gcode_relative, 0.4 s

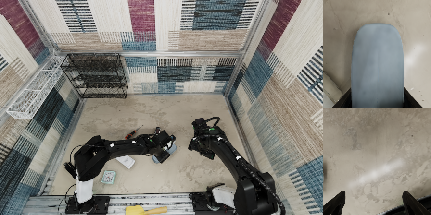R 216 -268 112, 14 -8 -99, -46 -89 1, 83. L 243 -66 34, 21 -28 -94, -80 -60 0, 64. Camera -114 -61 890, 64 0 -77, -2 -100 -1

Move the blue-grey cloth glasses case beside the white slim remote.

T1 G91 G1 X0.0 Y0.0 Z0.0 A0.0 B0.0 C0.0 S83.7
T2 G91 G1 X0.2 Y0.5 Z-2.9 A0.0 B0.0 C0.0 S49.9
